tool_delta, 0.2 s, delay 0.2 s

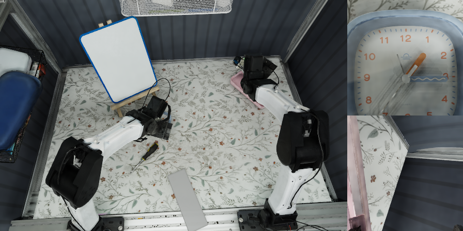R 362 693 555, 58 47 67, 38 -88 29, 78. L -86 804 343, 9 94 32, 96 0 -29, 88. Camera 836, -2 89 45, 100 2 0

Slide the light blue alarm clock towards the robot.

R498511509500503501499 L500500500500500500483
